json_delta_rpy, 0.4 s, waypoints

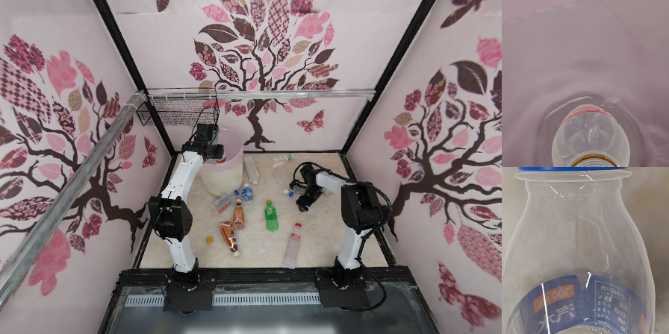R 336 -237 35, -3 -2 -100, 70 -71 -1, 87. L 503 218 270, 68 -12 -72, -18 -98 -1, 23. Camera -125 54 897, 64 0 -77, -1 -100 -1

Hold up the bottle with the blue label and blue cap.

{"right": {"position": {"x": -4.2, "y": -1.5, "z": -11.7}, "rotation": {"roll": 0.1, "pitch": 0.4, "yaw": 0.0}, "grip": 0.99}, "left": {"position": {"x": 28.1, "y": -11.9, "z": -58.8}, "rotation": {"roll": 1.9, "pitch": 6.2, "yaw": -0.8}, "grip": 0.13}}
